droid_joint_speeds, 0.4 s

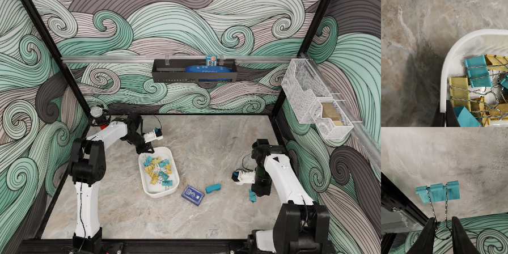R joints -3 78 60 -77 7 -71, 194 -336 124, -10 -12 -99, 93 -37 -5, 19. L joints -11 128 101 -55 27 56, 439 142 55, 4 -48 -88, -94 -33 14, 3. Camera -134 -60 893, 66 0 -75, 0 -100 0

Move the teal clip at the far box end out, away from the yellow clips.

[0.07, 0.05, -0.20, 0.24, -0.01, 0.06, 1.00, 0.00, 0.00, 0.00, 0.00, 0.00, 0.00, 1.00]
